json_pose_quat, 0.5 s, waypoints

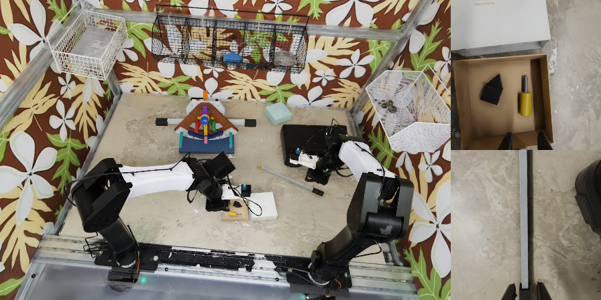R 308 -290 74, 10 21 -97, 92 -39 1, 19. L 175 1 63, -6 -44 -90, -100 -3 8, 23. Camera -158 2 876, 57 2 -82, 8 -100 3
{"right": {"position": [0.308, -0.290, 0.074], "rotation": [0.063, -0.828, -0.548, -0.100], "gripper": 0.019}, "left": {"position": [0.175, 0.001, 0.063], "rotation": [0.186, 0.705, -0.672, 0.132], "gripper": 0.023}}

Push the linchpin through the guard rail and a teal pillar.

{"right": {"rotation": [0.063, -0.828, -0.547, -0.100], "gripper": 0.020}, "left": {"position": [0.171, -0.021, 0.021], "rotation": [0.183, 0.711, -0.666, 0.134], "gripper": 0.017}}
